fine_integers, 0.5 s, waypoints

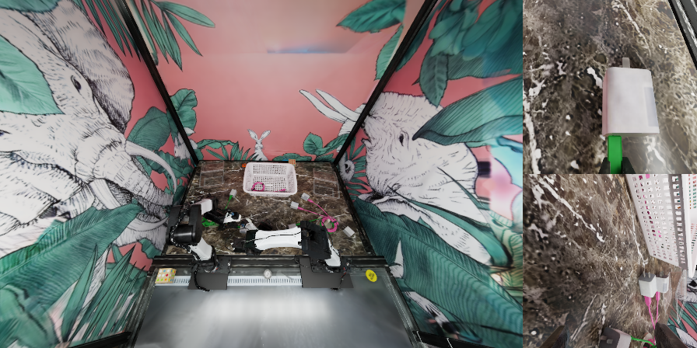R 171 30 101, 76 -26 -60, 47 -41 78, 61. L 183 196 54, -15 -74 -65, -99 11 10, 8. Camera -119 63 900, 63 -1 -77, 0 -100 2
17074,3000,10084,20460,11262,7886,6136,18268,19555,5430,16195,-17277,6240,830

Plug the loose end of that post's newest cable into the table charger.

16855,-1381,10982,22221,8901,7023,6228,18273,19935,3291,16097,-18112,7030,0
